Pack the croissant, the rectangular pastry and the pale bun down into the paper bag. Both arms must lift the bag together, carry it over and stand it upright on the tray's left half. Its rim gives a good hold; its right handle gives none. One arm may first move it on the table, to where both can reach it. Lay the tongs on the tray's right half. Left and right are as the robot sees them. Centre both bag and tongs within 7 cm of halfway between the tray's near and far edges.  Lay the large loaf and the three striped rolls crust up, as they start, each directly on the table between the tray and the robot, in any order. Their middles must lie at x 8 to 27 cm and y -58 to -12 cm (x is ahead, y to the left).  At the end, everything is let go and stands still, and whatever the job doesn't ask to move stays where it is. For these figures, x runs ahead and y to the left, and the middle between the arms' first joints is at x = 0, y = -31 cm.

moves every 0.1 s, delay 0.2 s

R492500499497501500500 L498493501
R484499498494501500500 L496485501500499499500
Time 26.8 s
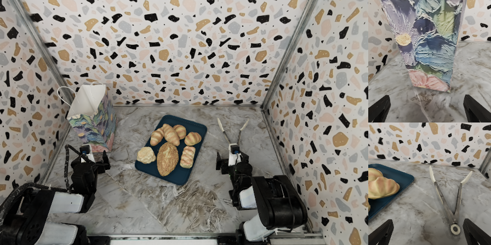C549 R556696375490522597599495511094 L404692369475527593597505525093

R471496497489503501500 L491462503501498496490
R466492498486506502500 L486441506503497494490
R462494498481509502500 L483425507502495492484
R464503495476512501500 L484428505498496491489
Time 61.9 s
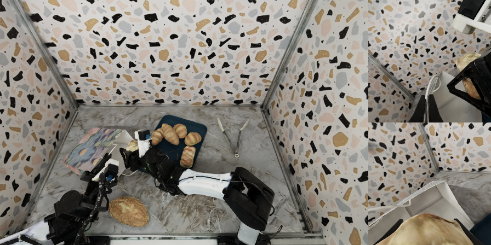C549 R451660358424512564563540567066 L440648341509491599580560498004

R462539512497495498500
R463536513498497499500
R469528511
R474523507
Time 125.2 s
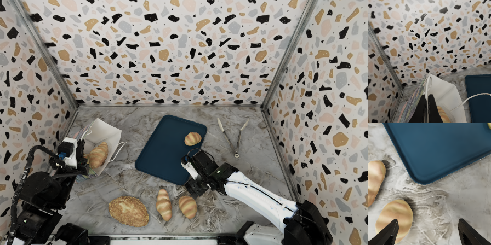C549 R518696341472591530571498570080 L420634345508498600596526493003

R496485574504459501505
R497487573503460500500
R498488565502463500500
R500490556501466500500
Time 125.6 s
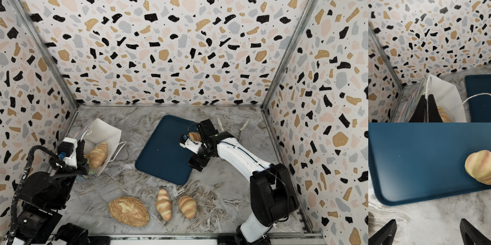C549 R519694369467592523546494588086 L420634345508498600596526493003

R501491543499469500500
R502492536498473500500
R502494529497476500500
R503495525496478500500
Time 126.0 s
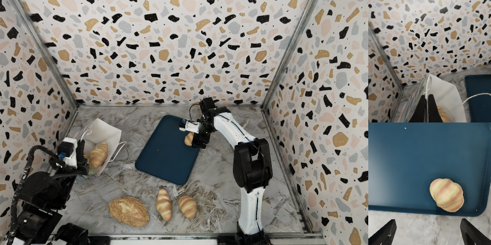C549 R519692394464592518520488597086 L420634345508498600596526493003

R503496516494482501500
R503497509493485501500
R503499494492489502500
R502499485492492502500
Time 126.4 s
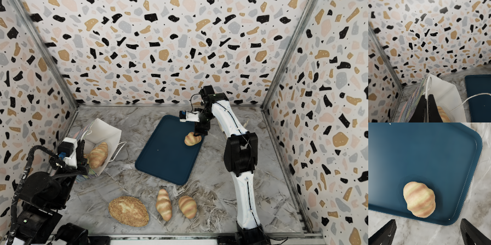C549 R520691409464592515502484599086 L420634345508498600596526493003

R501499480491495502500
R500497485493497503500
R499496489495498504500
R499498490496498504500
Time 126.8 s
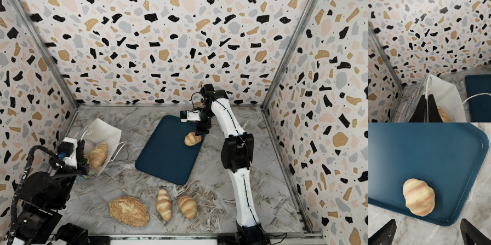C549 R521691409465593510496488599086 L420634345508498600596526493003

R499498492496498503500
R500499494497499502500
R500498496
hold
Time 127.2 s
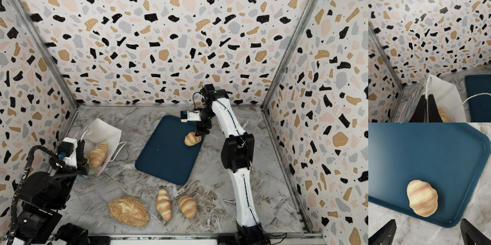C549 R520691407462592507494490599086 L420634345508498600596526493003

hold
hold
hold
R499506500499500500500
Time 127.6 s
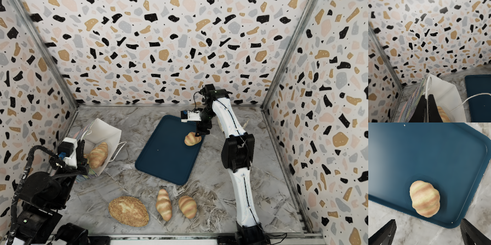C549 R520691406461592506494491599086 L420634345508498600596526493003

R497512500
R493527499495500499500
R489538499493499499500
R488543501495499499500
R490547502497500500500
R491539502
